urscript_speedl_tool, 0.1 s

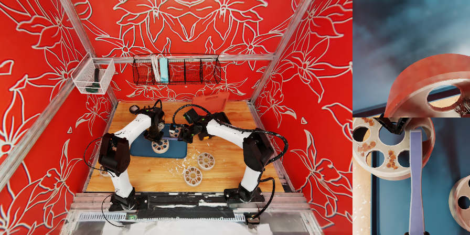R 4 739 443, -58 81 8, 12 -1 99, 12. L -143 765 441, 0 100 0, 92 0 -40, 41. Camera 865, -2 77 64, 100 2 0

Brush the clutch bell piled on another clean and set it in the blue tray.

speedl(in_tool([0.006, 0.017, -0.012, 0.02, 0.08, -0.01]), a=5) # right
rq_move(255) # right
speedl(in_tool([0.000, 0.000, 0.000, 0.00, 0.00, 0.00]), a=5) # left
rq_move(197) # left
